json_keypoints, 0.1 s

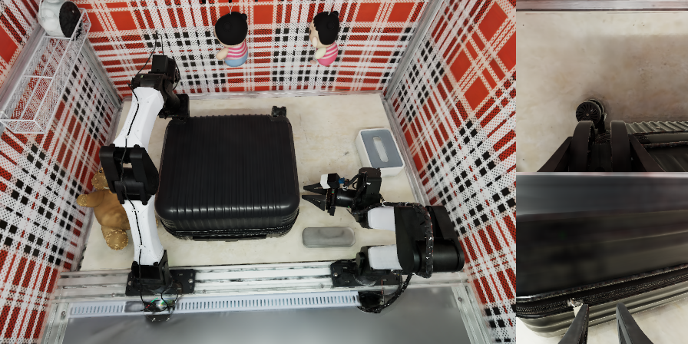R 227 -144 118, 27 95 -15, 96 -27 2, 28. L 511 259 183, 43 -2 -90, -2 -100 1, 44. Camera -166 17 930, 50 -1 -86, -4 -100 -1
{"right": {"points": [194.9, -258.5, 135.6, 204.2, -137.9, 117.0, 250.3, -150.9, 118.1]}, "left": {"points": [459.5, 261.7, 291.8, 510.0, 227.2, 183.7, 511.1, 291.6, 182.8]}}

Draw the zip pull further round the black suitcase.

{"right": {"points": [181.1, -258.9, 130.2, 190.7, -138.5, 111.3, 236.4, -151.6, 110.4]}, "left": {"points": [459.5, 261.7, 291.8, 510.4, 249.4, 183.4, 510.7, 269.4, 183.1]}}
